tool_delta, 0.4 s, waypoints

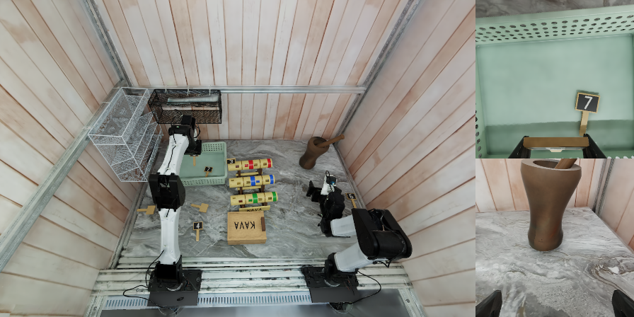R 398 795 492, 16 23 96, 99 -1 -16, 93. L -226 748 656, -4 93 38, 100 4 1, 43. Camera 904, 0 77 63, 100 0 0

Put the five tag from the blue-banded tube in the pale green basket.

R500500500 L465498551495480503489
